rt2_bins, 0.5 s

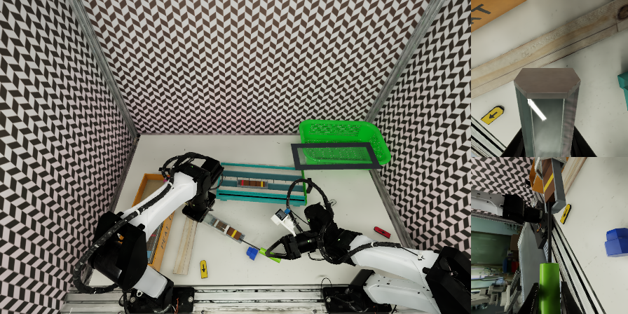R 111 -33 125, -17 92 -35, 40 -26 -88, 18. L 238 193 128, 5 7 -100, 87 -49 1, 37. Camera -129 80 883, 63 -1 -77, -1 -100 1

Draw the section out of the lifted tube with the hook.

0 131 129 141 130 124 126 250 128 129 128 123 132 127 187
